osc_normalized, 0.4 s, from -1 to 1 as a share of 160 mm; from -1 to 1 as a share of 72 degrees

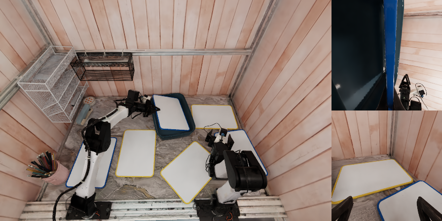R 345 -375 111, 91 -39 -13, -39 -92 2, 94. L 532 -18 107, 15 -91 -39, 9 -38 92, 6. Camera -114 -60 881, 64 -1 -77, -2 -100 0

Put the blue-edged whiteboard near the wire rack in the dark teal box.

[0.000, 0.000, 0.000, 0.000, 0.000, 0.000, -1.00, -0.007, 0.018, 0.002, 0.119, 0.004, 0.028, 0.23]
